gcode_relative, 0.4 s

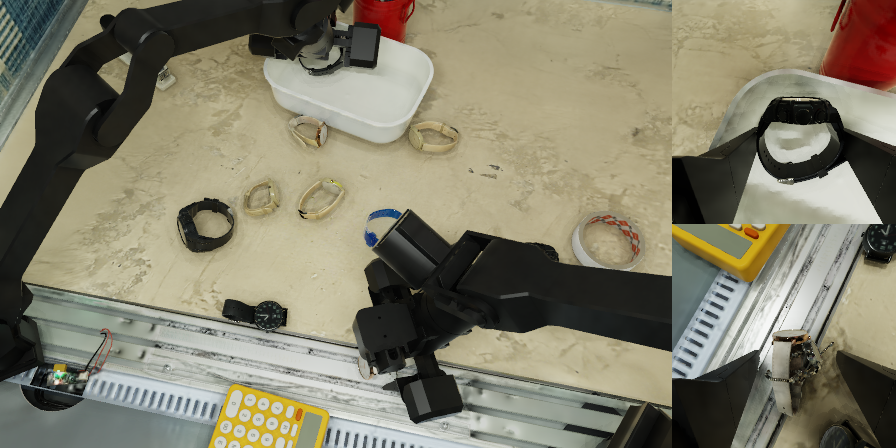R 82 -85 24, -19 40 -90, 90 44 0, 69. L 532 88 55, 58 5 -81, 6 -100 -2, 66. Camera -102 -64 710, 45 9 -89, 19 -98 0

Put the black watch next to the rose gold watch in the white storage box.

T1 G91 G1 X-1.0 Y2.5 Z-5.5 A0.2 B-0.2 C0.5 S69.7
T2 G91 G1 X0.0 Y0.0 Z-4.3 A-0.1 B-0.2 C0.0 S25.2
